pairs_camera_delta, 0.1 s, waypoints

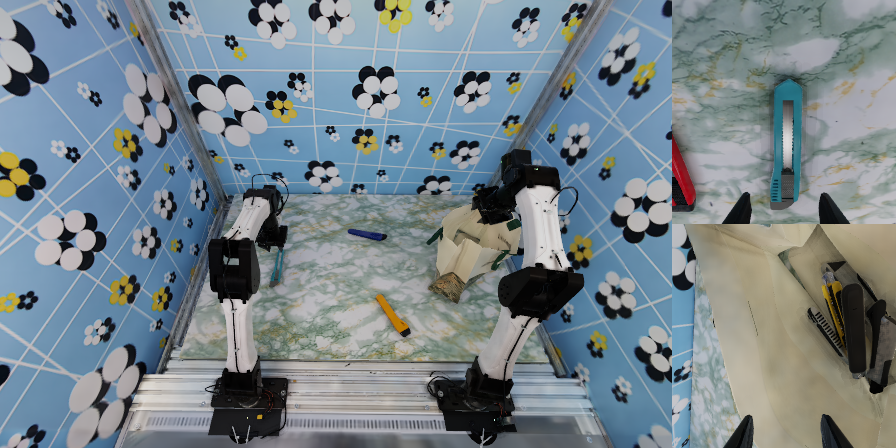R 433 -29 835, -4 29 96, 27 92 -27, 39. L -213 85 962, 0 64 77, 100 1 -1, 39. Camera 885, 0 -64 -77

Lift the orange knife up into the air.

R: position x=-60 y=-7 z=-72 rotation rx=+3.2 ry=-2.5 rz=-14.9 grip=-1 | L: position x=+0 y=+0 z=+0 rotation rx=-0.2 ry=+0.1 rz=+0.2 grip=+1
